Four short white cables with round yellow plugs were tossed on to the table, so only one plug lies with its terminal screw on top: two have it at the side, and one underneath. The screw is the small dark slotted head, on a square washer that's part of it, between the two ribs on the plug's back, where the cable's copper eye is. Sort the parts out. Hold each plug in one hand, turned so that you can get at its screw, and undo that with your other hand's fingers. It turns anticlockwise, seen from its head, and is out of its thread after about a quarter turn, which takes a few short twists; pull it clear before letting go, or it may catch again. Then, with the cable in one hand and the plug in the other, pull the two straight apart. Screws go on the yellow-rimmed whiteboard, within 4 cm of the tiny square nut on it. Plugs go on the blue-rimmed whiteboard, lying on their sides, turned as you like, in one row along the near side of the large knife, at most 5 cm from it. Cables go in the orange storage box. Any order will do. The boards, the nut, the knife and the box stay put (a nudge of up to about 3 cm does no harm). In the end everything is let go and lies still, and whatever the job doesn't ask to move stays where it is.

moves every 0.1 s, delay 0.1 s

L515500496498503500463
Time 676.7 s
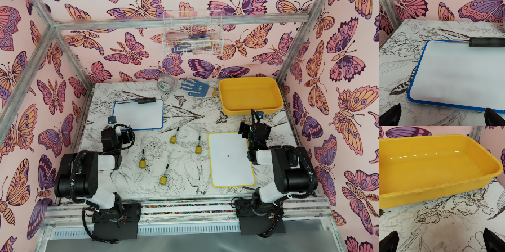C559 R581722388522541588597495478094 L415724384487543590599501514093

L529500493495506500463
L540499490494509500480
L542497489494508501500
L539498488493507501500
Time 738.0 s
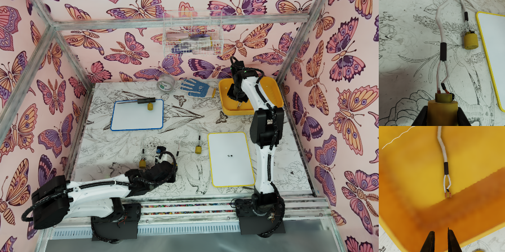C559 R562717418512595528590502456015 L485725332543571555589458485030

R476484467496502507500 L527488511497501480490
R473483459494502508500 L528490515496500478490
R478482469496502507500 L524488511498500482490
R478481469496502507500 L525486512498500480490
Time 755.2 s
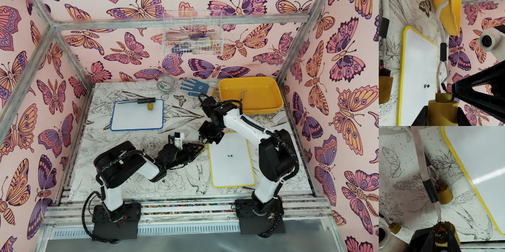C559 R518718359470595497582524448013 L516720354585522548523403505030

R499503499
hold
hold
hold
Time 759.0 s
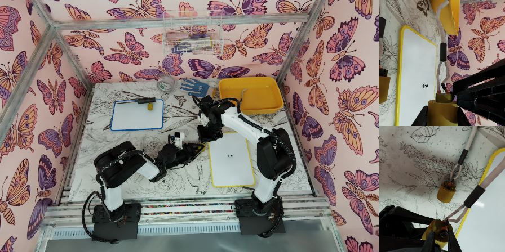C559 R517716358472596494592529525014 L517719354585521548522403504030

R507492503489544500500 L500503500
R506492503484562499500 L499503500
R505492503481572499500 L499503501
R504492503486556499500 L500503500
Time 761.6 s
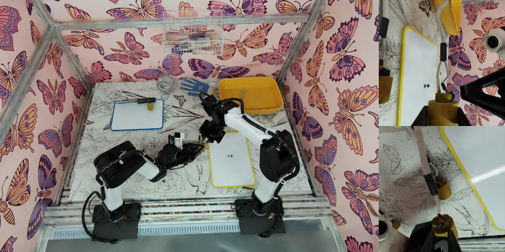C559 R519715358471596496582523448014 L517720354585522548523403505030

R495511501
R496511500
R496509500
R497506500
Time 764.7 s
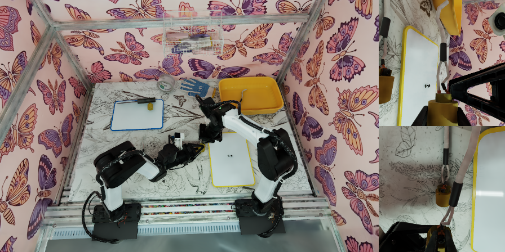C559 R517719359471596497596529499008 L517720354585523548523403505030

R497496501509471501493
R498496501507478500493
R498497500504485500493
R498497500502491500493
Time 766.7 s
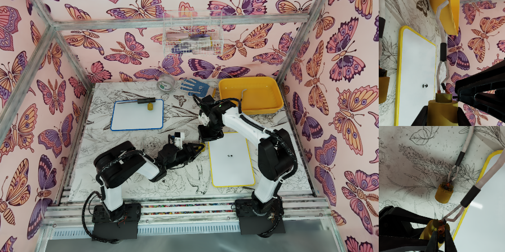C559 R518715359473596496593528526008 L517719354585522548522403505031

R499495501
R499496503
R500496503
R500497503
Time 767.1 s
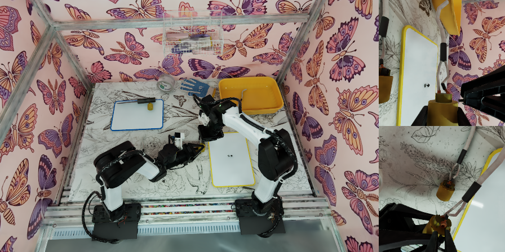C559 R517715358472596496592528526008 L517720354585522548523403505031

R500498503
R500499502
hold
hold
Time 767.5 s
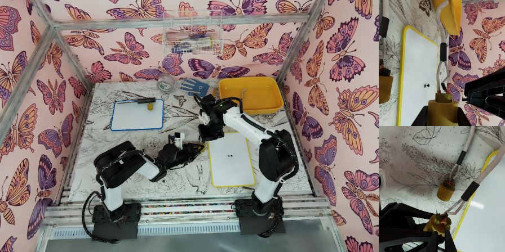C559 R518714359471596496592529526008 L517720354585522548523403505031

R510501500501503500493
R521500499501505500493
R533508497502507500493
R540518494502508499493
R532522494501507499493
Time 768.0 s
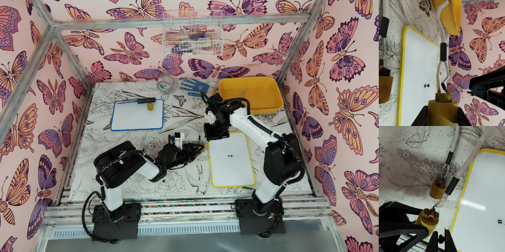C559 R526714359470595501594529519008 L517720354585522548523403505031

R530525496502507499493
R530526499503507499493
R531526498504507499493
R533526498504507499493
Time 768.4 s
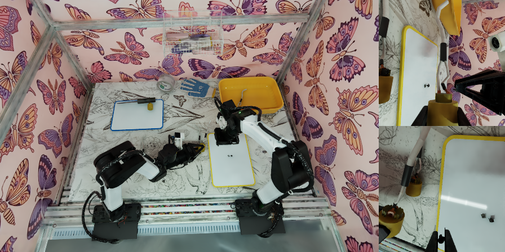C559 R537720357471595504595529511008 L517720354585522548523403505031

R533527499505507499493
R530525500504506499493
R525526500503505498493
R518524501503503499493
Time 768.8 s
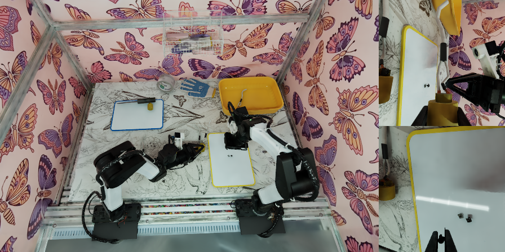C559 R547726356471595510596529504008 L517720354585522548523403505031

R515524499503503499493
R513520499502502499493
R508518500
R504517500
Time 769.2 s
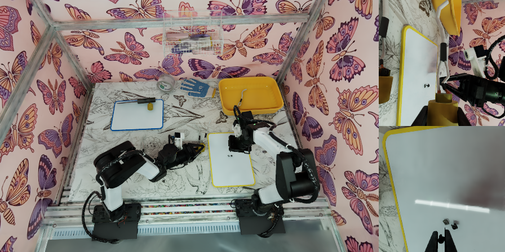C559 R551731356471595513596529501008 L517720354585522548523403505031

R503518498
R503519496
R503520496
R503521495498501498493
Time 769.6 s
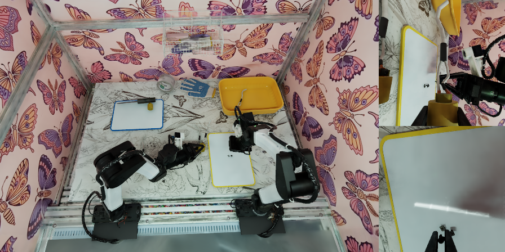C559 R551733357471594515596529502008 L517720354585522548523403505031

R503522494497501498493
R503518494497501498493
R503515495497501498493
R503514494497501498493
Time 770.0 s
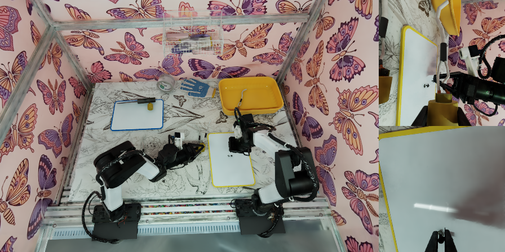C559 R551735357471594516596529503008 L517720354585522548523403505031

R503514494497501498493
R503514493496501498493
R503512493496501498493
R502506496498501499514
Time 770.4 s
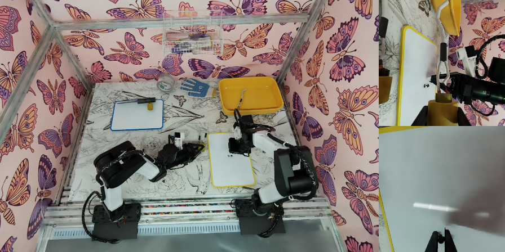C559 R552738356472595514596528502008 L517720354585522548523403505031

R501502499500501500509
R500500500500500500507
hold
hold
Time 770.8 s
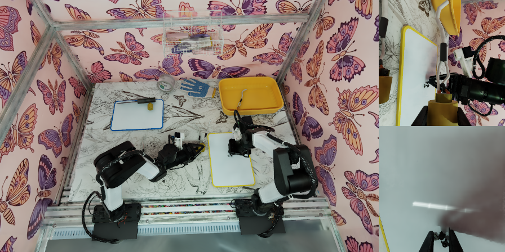C559 R552738356472595513596528502017 L517720354585522548523403505031

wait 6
R496486503500502500500
R492472506501503500500
R481463516503506500518
R471460523504508500518
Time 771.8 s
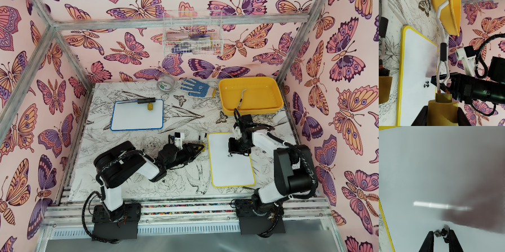C559 R550733358473595514596527499024 L517720354585522548523403505031

R466467524504510500510
R467475523502513500500
R473484519500513499500
R473486520500514499500
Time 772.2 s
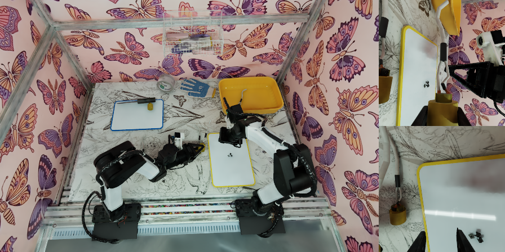C559 R538724366473594521596529494034 L517720354585522548523403505031

R472484523502514499500
R473484522503512499500
R475490521503511499500
R480495517502510499500
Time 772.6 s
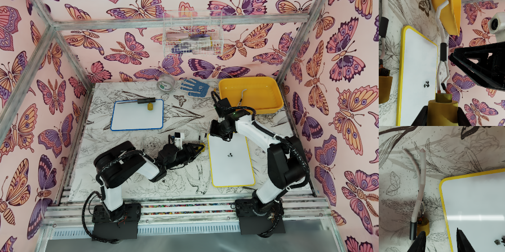C559 R530720371475594525595529486034 L517720354585522548523403505031

R482499515502509498500
R487499511502507499500
R490502509502505499500
R493504507502504499500
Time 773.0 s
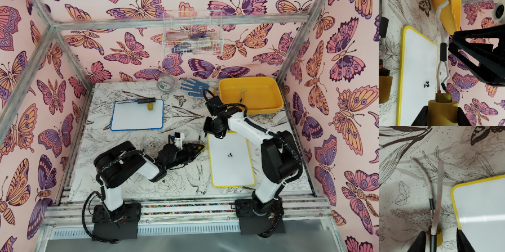C559 R525720374479594526594527478034 L517720354585522548523403505031

R492506507503502500500
R491505508504501500500
R491505508504501500500
R492508506503501500500
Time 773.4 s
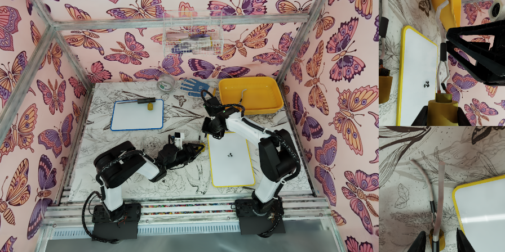C559 R523722375479594527593527477034 L517720354585522548523403505031

R492510505
R494508504
R496506503
R498505502
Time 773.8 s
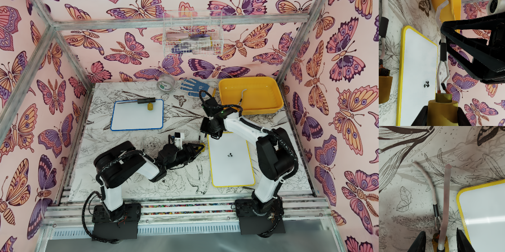C559 R522723376479594528593528476034 L517720354585522548523403505031

R498504501
R498505500
R499505500
R499504500
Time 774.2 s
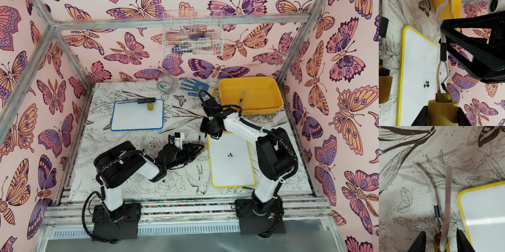C559 R522724377479593529593528476034 L517720354585522548523403505031

R500503500
hold
R500500500500500500466
R500500500500500500466
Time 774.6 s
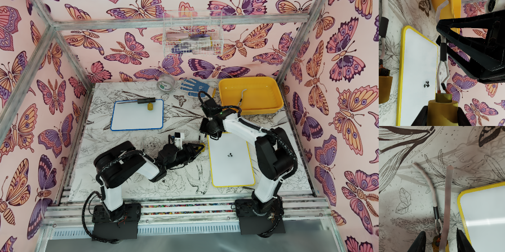C559 R522724377480593530593528477014 L517720354585522548523403505031

R500500500500500500486
R500500500500500500493
R500500500500500500493
R500500500500500500493
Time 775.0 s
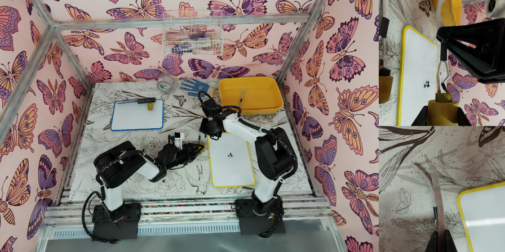C559 R522724377480593530593528476008 L517720354585522548523403505031

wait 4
L500499495498500500490
L500499490497500500490
L499499486495499501490
L498498483494499501490
R502500502 L498498481493500501490
R503499504 L500498479493501501490
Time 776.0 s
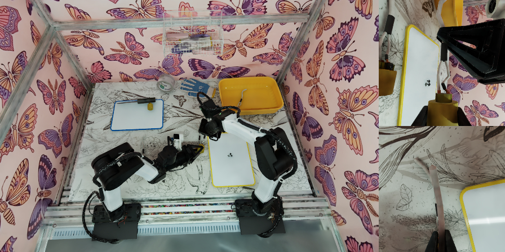C559 R520725375478594527593528478008 L515720352583524550523403508031

R505499506502502499493 L501499481494502501490
R506498508503502498493 L502499480494503501490
R506498510504502498493 L502499479494504500490
R506498510504502498493 L502499477493504500490
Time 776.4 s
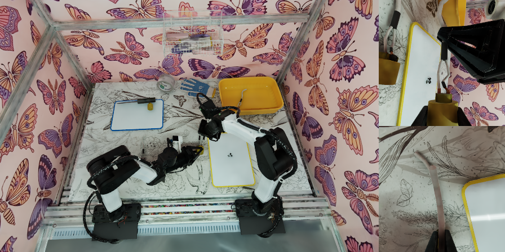C559 R519725374477594525593529477008 L515719350582527551524404512031

R506498510504502498493 L502500476493504500490
R504498507503501499493 L502500478493504500490
R494500493498497501493 L500500485494502501490
R489502487495495502493 L499501489495501501490
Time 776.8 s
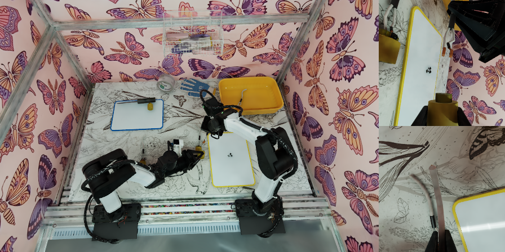C559 R524724380483592534593527474008 L516719344584528547524404515031

R489502486495495503493 L499501491496501501490
R490502487495496503493 L499502494497500501490
R494501490496497502493 L499502495497500501490
R497501494497499501493 L499501496
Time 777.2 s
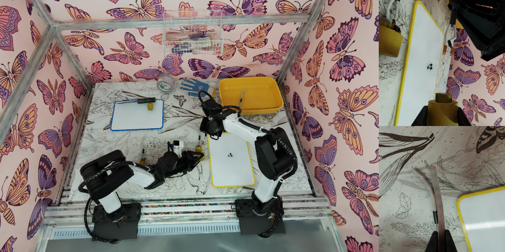C559 R522724378480593531593528476008 L516719343584529546525404516031

R499500496 L499500496
L499500497
L500500498
hold
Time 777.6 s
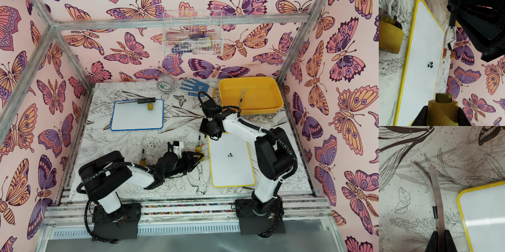C559 R522725376480594529593527477008 L516719342584530545525405518031

R500499502
R500499502
R500499502
R500499502
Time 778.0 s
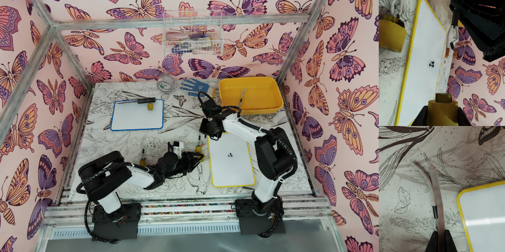C559 R522725376480594529593527477008 L516719341584531545525405518031

R500499502
R500499502
R500499502
R509492512501501499493 L489501511501499505490
R517486523501502498493 L478502521502499510490
R522482530502502497493 L472503527503499514490
R530482531501503495493 L469505530504500516490
R533485526500502493493 L471509528503502518490
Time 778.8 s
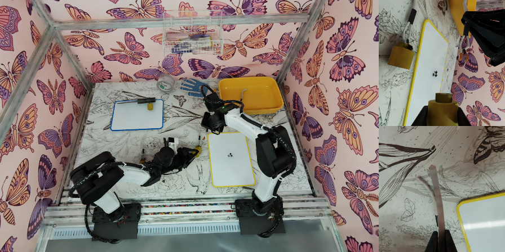C559 R526719385481593533592528474008 L507719349578537550533407518030

R535487524499501492493 L472510528502503519490
R538490525499502491493 L471509528502504519490
R540494526499502491493 L470508528502504519490
R540496525499502491493 L470508527502504519490
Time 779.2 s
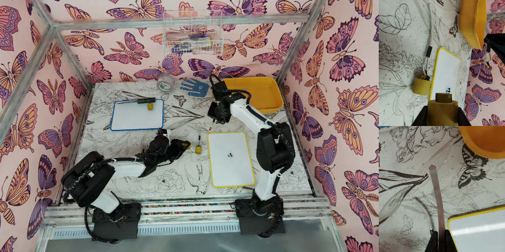C559 R534714393486593534592525471008 L499720358571548552546413517030

R540499526499502491493 L470508527502504519490
R540500527500502491493 L470507527502504519490
R540501528500502491493 L469507528502504519490
R541502528500502490493 L468508529502504519490
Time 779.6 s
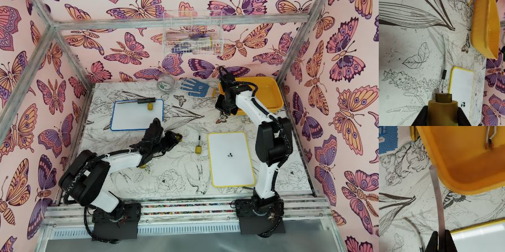C559 R546713404494593536592518467008 L487720369560558555562423514030

R541502529500503490493 L468510529501503520490
R542502529500503491493 L467513529500503520490
R531502519500502493493 L477513518499503515490
R531503518500502493493 L475513520499502515490
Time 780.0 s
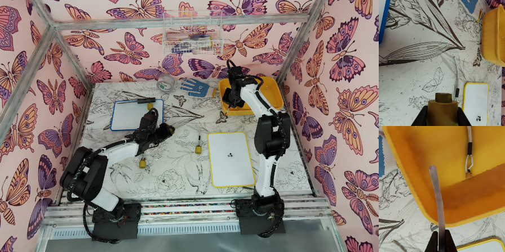C559 R556713414502593537592513463008 L478720379551565557573433512031

R532503520500502492493 L472512523500502516490
R537503528500502492493 L466509532501500518490
R543506530500503491493 L463508535501500520490
R545508528500504491493 L463508534501500520490
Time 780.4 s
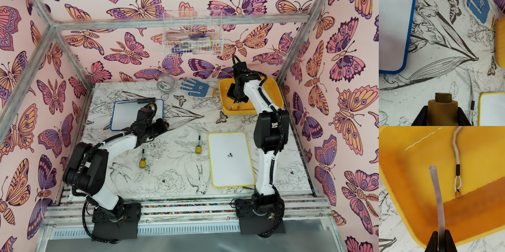C559 R564714423507592539591509460008 L470721387541570558582443511030

R542509525499503491493 L463510532500500520490
R537513523499503492493 L461512531500500521490
R533516521499502493493 L460512532500500521490
R531520518498502493493 L461512533500500520490
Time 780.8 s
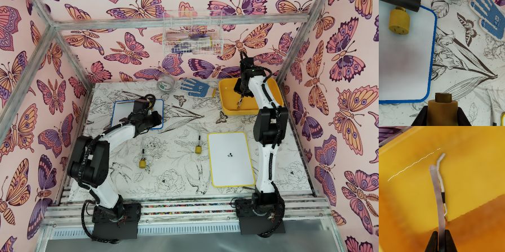C559 R575717432514590540590505457008 L460722397528574561590458510031

R526527514498501494493 L460513533500499520490
R521531512499501495493 L460514533501499520490
R518534509499501496493 L460515532500499520490
R515540510500501497493 L460516533500499520490
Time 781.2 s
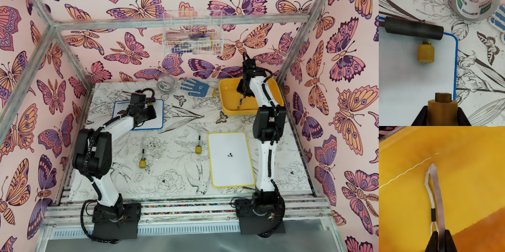C559 R579723435518591539590501456008 L451723406516576563595472511031

R514547509 L460517534501499520490
R513548508 L463518531501499518490
R512534506 L468522526500499516490
R510518505 L474521525501500513490
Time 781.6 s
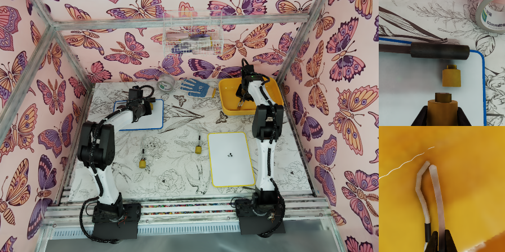C559 R581737437518591537590500455008 L440728415501577564599490511031

R510507504 L478519523502500510490
R509504503 L482514519502500507490
R509505501 L486513516502499505490
R509505500 L489513515502499504490
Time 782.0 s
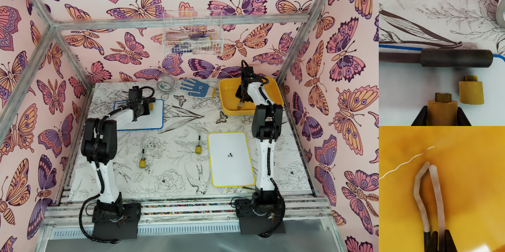C559 R581737438518590539590501456008 L436733419495577564599497511031

R508506499 L492514514502499503490
R506506498 L492515512
R503505498 L492514511
R500503499 L492513511
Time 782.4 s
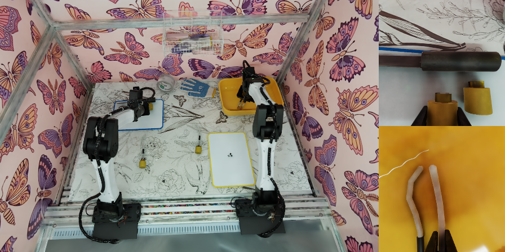C559 R583738438520590539589499455008 L436735420494576564599498511031

R499502499 L492514511
R499502499 L492512510
R499501499500500500521 L491510509
R499500500500500500521 L492507509
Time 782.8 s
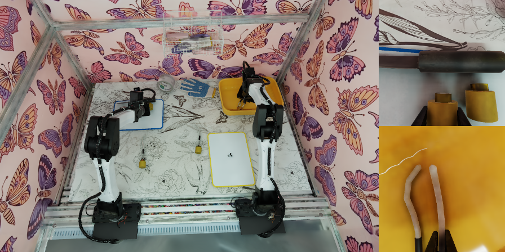C559 R583738438520590538589499455011 L436738421494576564599499511031

R499499500500499500516 L492505509
L492506508
L492507507
L493506505
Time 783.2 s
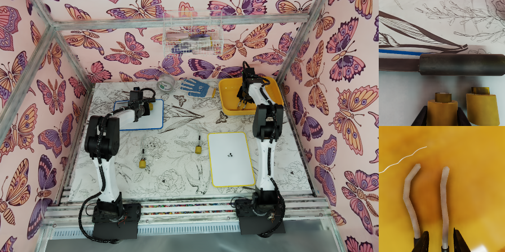C559 R583738438520590538590499456027 L435738422494576565599499511031

L496504503
L499500502
hold
hold
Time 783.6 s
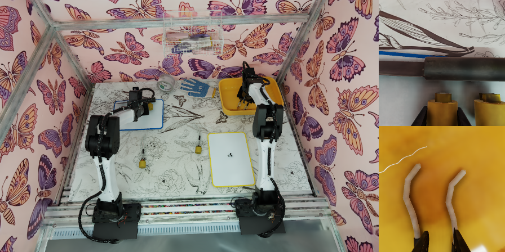C559 R583738438520590538590499456027 L433739423493575565599499512031

L500501499499500500518
L500501499499500500518
L500501499499500500517
hold
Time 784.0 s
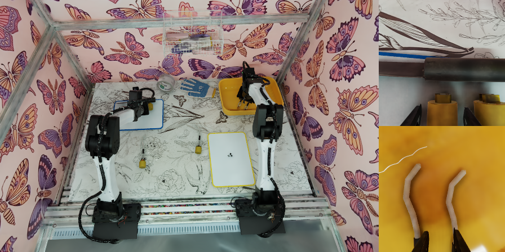C559 R583738438520590538590499456027 L433738423493575565599499512047

L500502499
L500502499
L500502498
L500502497
L500502498
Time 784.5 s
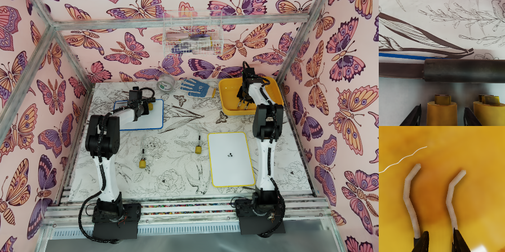C559 R583738438520590538590499456027 L434739424493575565599500512048

L500501498
hold
hold
hold
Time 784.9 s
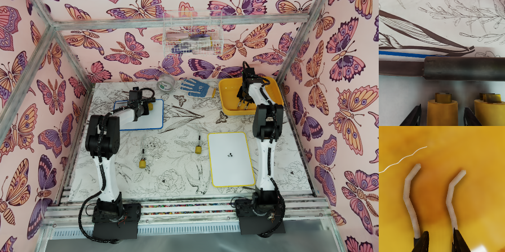C559 R583738438520590538590499456027 L433739423493576565599500512048

hold
R498478497 L501489495
R496457494 L501478491
R492441489 L502466487
R489429487502500500500 L503454485
R479437478501498501517 L503459489503500500500
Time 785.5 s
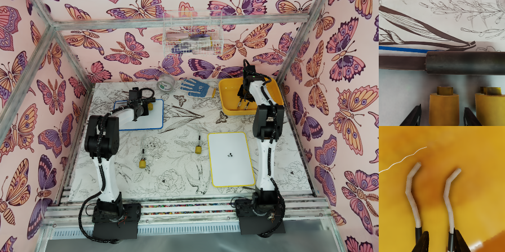C559 R583730436520591536590498456027 L433735421492577563599500512048

R470452471499497501517 L502473491
R473472472497498501509 L501489492
R471489469495498501500 L502496492
R472497468495498501500 L502495494
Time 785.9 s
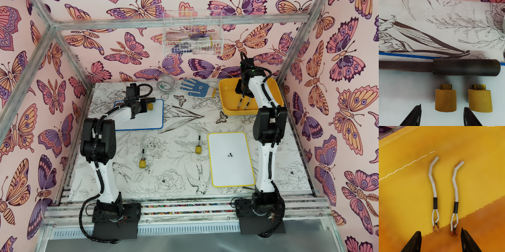C559 R574718430518591538592499461044 L433729420492576564599500512048

R471497466495498501500 L502494495
R468490468497497502500 L502493496
R466485471499497502500 L503491499
R467486470499497502500 L503491501
